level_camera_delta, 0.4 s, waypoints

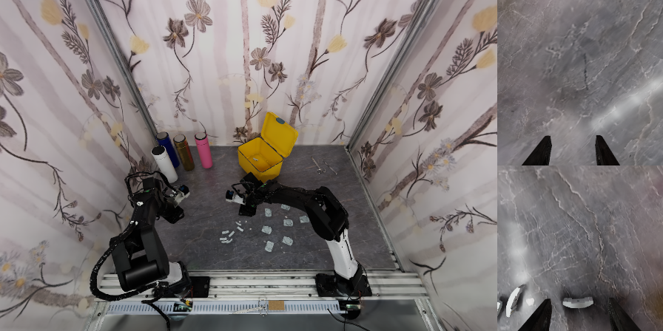R -24 868 446, -46 88 8, 17 -1 99, 53. L -301 819 397, 20 94 28, 83 0 -56, 41. Camera 897, 1 77 63, 100 -1 0

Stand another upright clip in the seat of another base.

R505511496499500496501 L500500500500500500501
